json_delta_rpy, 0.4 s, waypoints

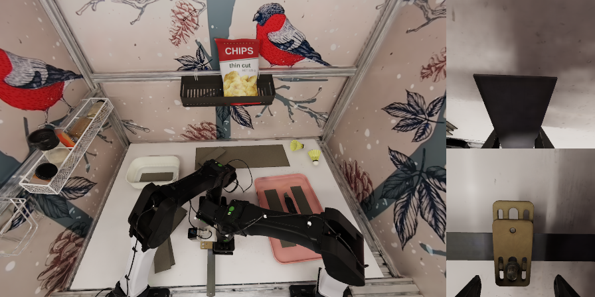R 164 32 78, 5 19 -98, 100 1 5, 62. L 253 62 64, -26 10 -96, 1 -99 -10, 27. Camera -62 18 811, 68 -1 -73, -2 -100 -1

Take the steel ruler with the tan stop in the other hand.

{"right": {"position": {"x": -5.8, "y": -3.5, "z": -13.5}, "rotation": {"roll": -2.5, "pitch": 1.7, "yaw": -0.6}}, "left": {"position": {"x": -0.1, "y": 0.1, "z": -0.1}, "grip": 0.15}}
